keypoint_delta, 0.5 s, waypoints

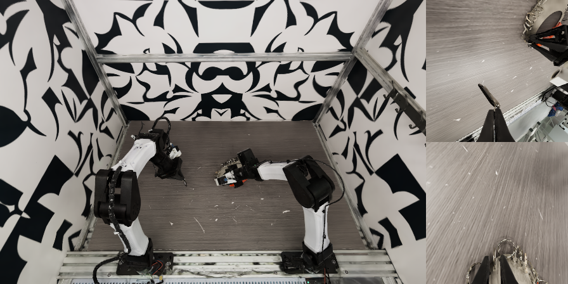R 46 878 472, -74 66 8, -31 -45 83, 13. L -132 773 428, 50 86 -10, 87 -50 0, 3. Camera 899, 0 78 63, 100 -1 0

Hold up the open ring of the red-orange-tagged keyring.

R500499499498497508502502497 L501499500495504500503499500
